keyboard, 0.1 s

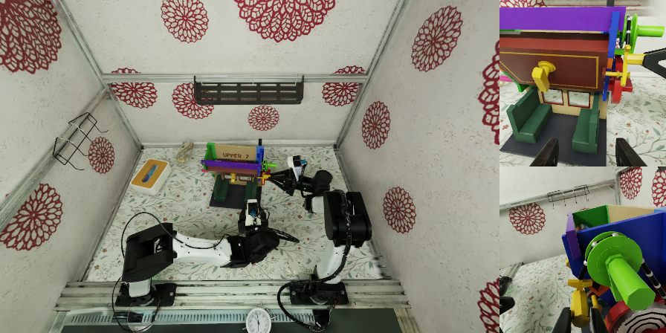R 87 656 492, -97 -6 22, 20 23 95, 13. L 5 692 385, -4 8 100, 100 0 5, 45. Camera 879, 0 77 64, 100 0 0

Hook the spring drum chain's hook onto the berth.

R> w1 i2 x2
